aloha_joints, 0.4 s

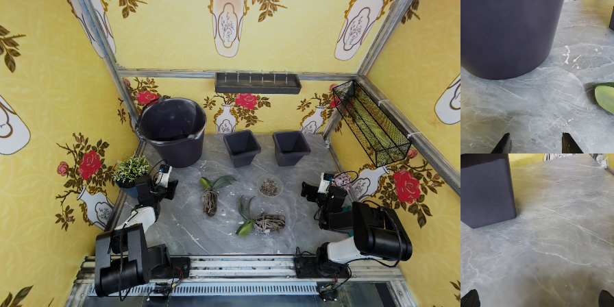R joints -12 84 10 49 -10 6, 333 -353 64, 91 -4 -41, -11 -98 -15, 93. L joints 15 70 21 17 26 18, 333 316 102, 84 -23 -48, -29 -96 -4, 40. Camera -141 67 857, 65 -2 -76, -1 -100 2
[0.261, 1.225, 0.361, 0.297, 0.453, 0.321, 0.43, -0.215, 1.460, 0.170, 0.851, -0.168, 0.097, 1.00]

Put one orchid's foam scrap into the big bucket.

[0.283, 1.252, 0.514, -0.129, 0.760, 0.732, 0.42, -0.215, 1.460, 0.170, 0.851, -0.168, 0.097, 1.00]
